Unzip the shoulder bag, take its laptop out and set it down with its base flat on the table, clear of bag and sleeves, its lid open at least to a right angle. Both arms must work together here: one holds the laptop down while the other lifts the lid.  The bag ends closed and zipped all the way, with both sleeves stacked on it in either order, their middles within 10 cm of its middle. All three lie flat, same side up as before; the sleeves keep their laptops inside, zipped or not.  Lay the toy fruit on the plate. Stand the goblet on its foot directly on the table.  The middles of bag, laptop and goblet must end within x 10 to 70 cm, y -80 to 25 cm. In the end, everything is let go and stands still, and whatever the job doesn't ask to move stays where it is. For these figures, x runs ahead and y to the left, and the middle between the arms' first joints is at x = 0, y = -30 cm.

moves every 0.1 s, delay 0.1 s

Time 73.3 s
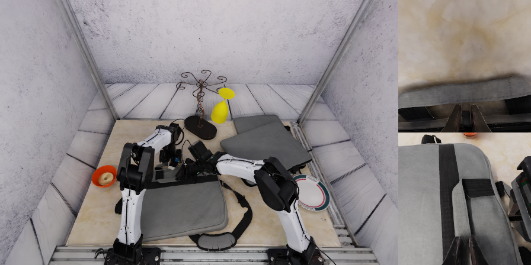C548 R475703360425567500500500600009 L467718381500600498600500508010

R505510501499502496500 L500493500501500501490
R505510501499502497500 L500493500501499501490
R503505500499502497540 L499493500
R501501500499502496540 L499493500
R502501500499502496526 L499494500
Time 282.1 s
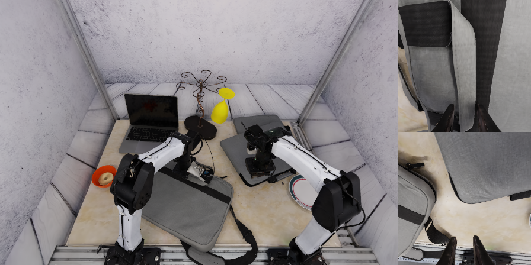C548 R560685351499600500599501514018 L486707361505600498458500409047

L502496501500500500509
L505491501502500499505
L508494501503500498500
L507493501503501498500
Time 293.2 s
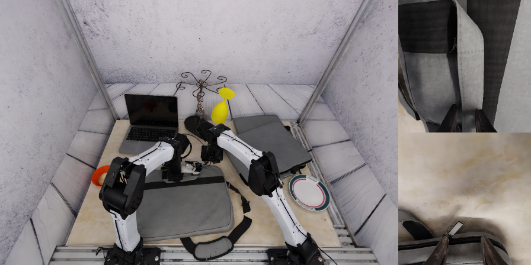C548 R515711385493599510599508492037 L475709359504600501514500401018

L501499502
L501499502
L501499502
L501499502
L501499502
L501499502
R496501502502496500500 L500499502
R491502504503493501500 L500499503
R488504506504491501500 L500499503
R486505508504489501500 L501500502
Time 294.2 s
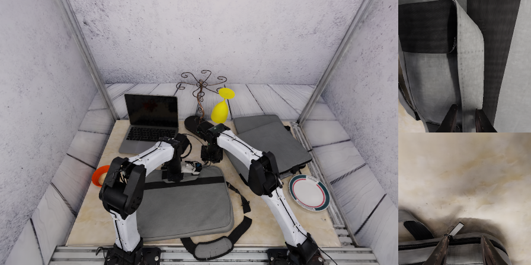C548 R515711386493599510599508494037 L475709359504600501514500401018

R488508505503491501500 L501500502
R491511501502493501500 L501500502
R494512497501496500500 L501500502
R495513495500497500500 L501500502
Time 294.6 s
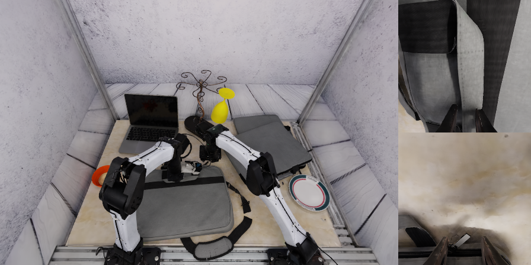C548 R513714388491599512600509500037 L475709359504600501513500401019

R495509496501497500500 L501500502
R495505497501497500500 L501500502
R496502497501497500500 L501500502
R494500497501497500495 L501500502
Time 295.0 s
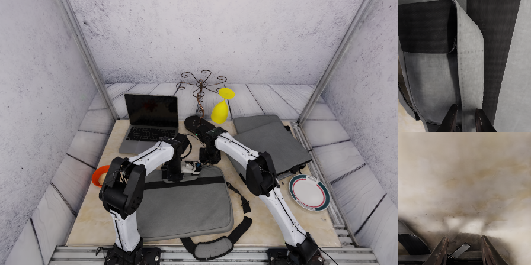C548 R513717388492599512600508500037 L475709359504600501513500401019

R493500496501497500495 L501500502
R493500495501498501489
R492500495501498501492
R492500496501498501489
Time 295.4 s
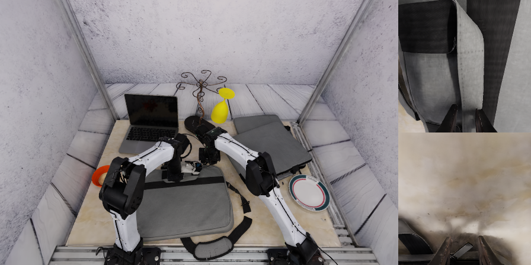C548 R512717388491599512600509501027 L475709359504600501513500401019

R493498496501498500493
R493498496501498500490
R493498496501499501494
R493498496501499501485
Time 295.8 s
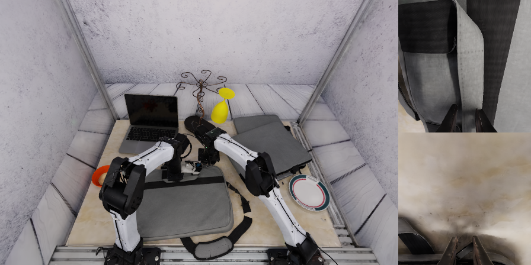C548 R511717387491599513600509502015 L475709359504600501513501401019

R494498497501499501488
R496498496500499500490
R496499496500499500491
R496499496500499500491
R496499497
R496499497
R497499497
R497499497
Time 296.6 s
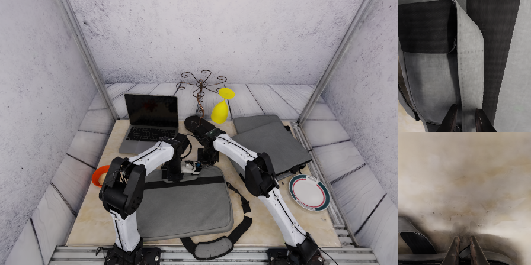C548 R510717387491599513600509502011 L475709359504600501513501401019

R497499498
R498499498
R498499498
R498499499
R498499498
R498499499
R498499499
R498499499
R498499499
R498499499
R498499499
R498499499
R504497500
R511495501499500500491
R517494501498500499491
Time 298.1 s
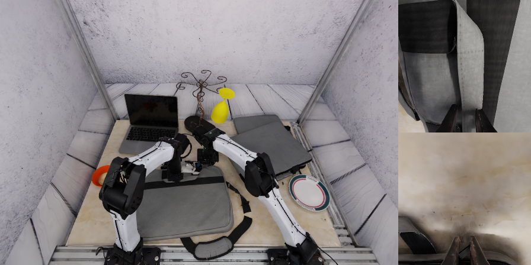C548 R510717387491599514600508503011 L475709359504600501513501401019

R523493502497501498491
R528492503496503498491
R534492503495505497491
R537492501495507497491
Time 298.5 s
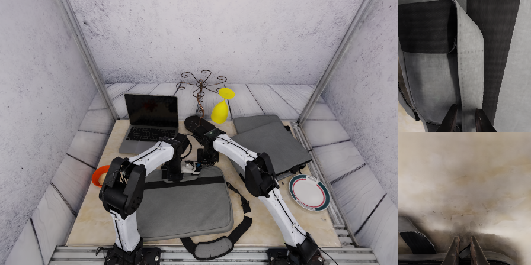C548 R510717387491599514600508503011 L475709359504600501513501401019

R539492501494510497491
R538493502494511497491
R532493503496509497491
R531494502496510497491
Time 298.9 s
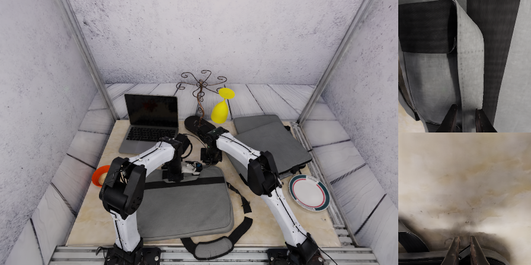C548 R515716387492599510600508497010 L475709358504600501513501401019

R531494502496511497491
R532493501496513497491
R533493501496514496491
R532494501496513496491
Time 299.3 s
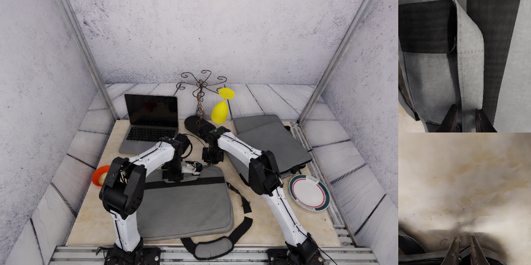C548 R517716387493599510599508492010 L475709358504600501513501401019

R529494501496510496491
R527494500497508497491
R526494500497506497491
R525494501497505497491
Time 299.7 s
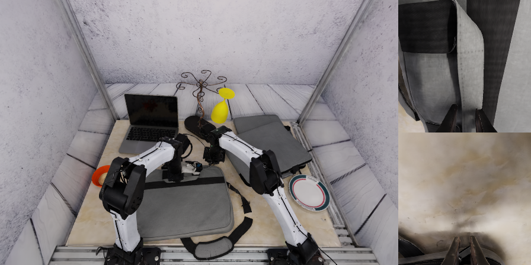C548 R519716387494599509599508485010 L476709358504600501513501401019

R523493501497504497491
R522493501498504497491
R520493501498504497491
R515494500499502497491
